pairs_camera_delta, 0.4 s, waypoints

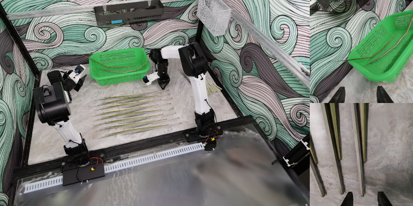R 45 -104 1265, 2 66 75, -24 -72 65, 32. L -394 -157 1112, 30 -60 74, 76 62 19, 41. Camera 929, 0 -66 -75

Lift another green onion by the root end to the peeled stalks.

R: position x=+3 y=+21 z=+21 rotation rx=+0.3 ry=-1.5 rz=-1.9 grip=+1 | L: position x=+0 y=+0 z=+0 grip=+1
